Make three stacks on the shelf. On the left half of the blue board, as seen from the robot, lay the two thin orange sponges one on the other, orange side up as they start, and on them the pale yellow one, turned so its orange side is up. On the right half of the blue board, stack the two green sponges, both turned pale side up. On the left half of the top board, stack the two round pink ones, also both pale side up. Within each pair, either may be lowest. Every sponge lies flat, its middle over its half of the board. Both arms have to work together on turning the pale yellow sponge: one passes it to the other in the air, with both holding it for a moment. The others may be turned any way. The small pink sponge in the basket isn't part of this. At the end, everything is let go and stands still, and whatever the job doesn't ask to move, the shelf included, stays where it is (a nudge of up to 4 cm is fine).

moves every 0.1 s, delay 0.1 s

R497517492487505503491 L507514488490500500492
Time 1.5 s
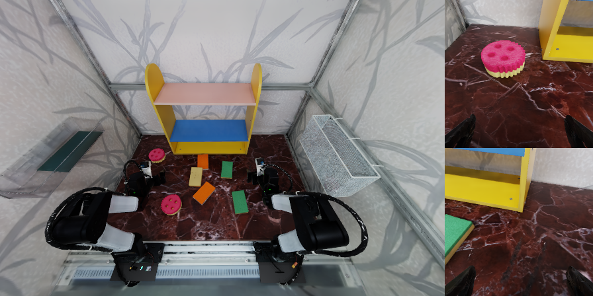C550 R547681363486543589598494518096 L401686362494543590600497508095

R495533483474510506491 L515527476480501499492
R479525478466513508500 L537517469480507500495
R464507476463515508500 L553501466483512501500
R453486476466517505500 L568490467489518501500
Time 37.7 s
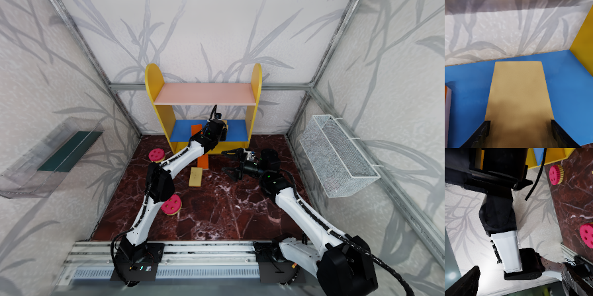C550 R498627340408511538501597474087 L496651414516545588598500482054

L505516505
L503510502498501499490
L501503500
hold
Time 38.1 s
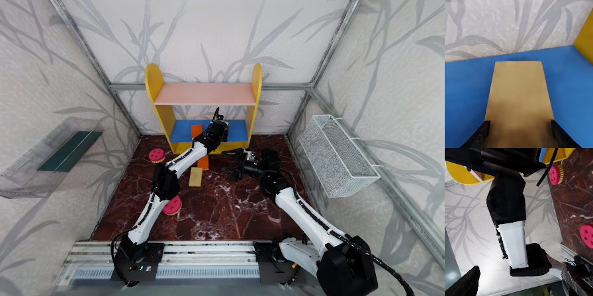C550 R498627340408511538501597474087 L498657416516546587598501482054

L501500499499500499534
L501499498499500499534
L501497498500500498523
L501496498501500498500
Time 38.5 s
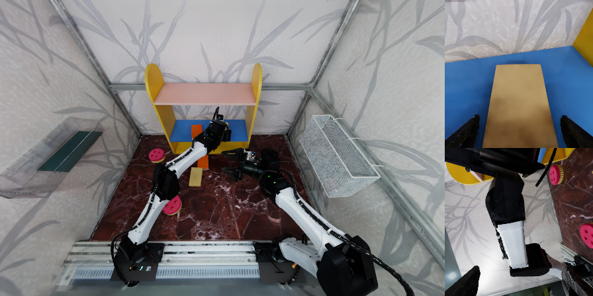C550 R498627340408511538501597474087 L498656416516546587598501482087

L499490488
L497484479502499497500
L493478460500499497500
L491461448501499495500
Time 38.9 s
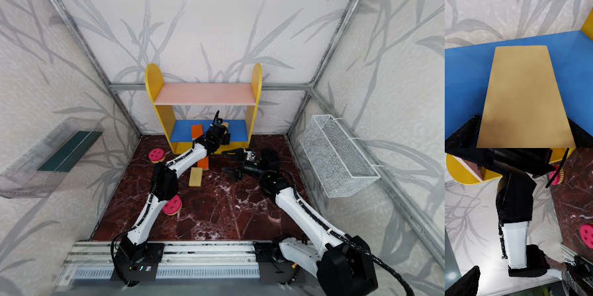C550 R498627340408511538501597474087 L496663413514550585598502483087

L485471434494499495500
L480485430489499495500
L469506430484496496500
L461524429479495498500
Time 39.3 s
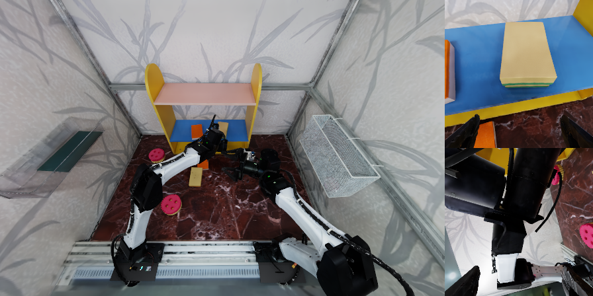C550 R498627340408511538501597474087 L490659393514558581599499483087

L457534427476494499500
L455535425476494500500
L454532424477493500500
L453529423478493500500
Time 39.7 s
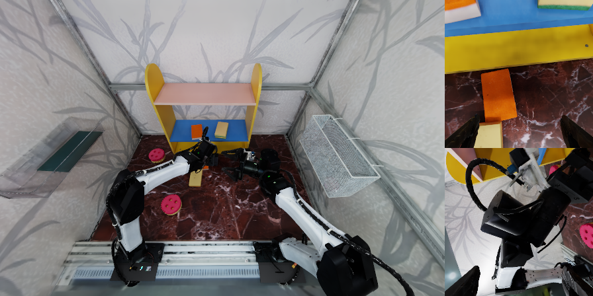C550 R498627340408511538501597474087 L476671372507575565599499490087

L457524430481493500500
L460521435483494501500
L472513453489496501500
L481508467492497501500
